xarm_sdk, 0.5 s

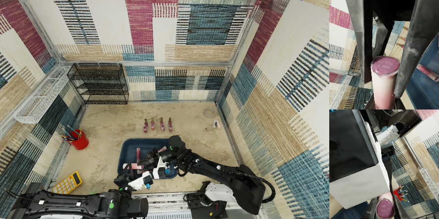R 129 12 255, -24 97 -5, 58 18 80, 24. L 141 63 233, 97 -16 -18, -23 -32 -92, 24. Camera -116 -48 911, 65 -10 -75, -14 -99 2
right.set_servo_cartesian([129.2, 11.6, 255.0, 93.8, -37.1, -168.6])
right.set_gripper_position(216)
left.set_servo_cartesian([141.0, 62.9, 233.1, -101.2, -20.5, -95.6])
left.set_gripper_position(218)

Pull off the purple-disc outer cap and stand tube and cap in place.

right.set_servo_cartesian([120.7, -15.7, 266.5, 94.1, -36.9, -169.5])
right.set_gripper_position(0)
left.set_servo_cartesian([149.9, 91.8, 220.6, -102.6, -19.7, -91.6])
left.set_gripper_position(0)
